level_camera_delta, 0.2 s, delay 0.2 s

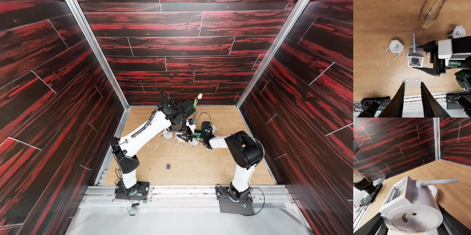R 23 650 386, -98 10 15, 18 32 93, 72. L 0 537 343, 4 94 33, 100 -2 -8, 32. Camera 795, 0 78 63, 100 1 0

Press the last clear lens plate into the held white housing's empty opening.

R484482503509491509459 L498514511500497502490
